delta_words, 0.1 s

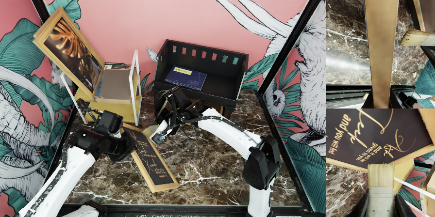R -27 681 453, -65 74 16, -64 -65 42, 37. L -115 674 343, 42 86 30, 74 -51 43, 14. Camera 880, 0 77 63, 100 0 0

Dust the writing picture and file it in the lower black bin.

R left 20 down 3 near 1 tipnear 1 ccw 4 close 37 L right 2 down 2 near 7 tipnear 1 tipright 1 close 14
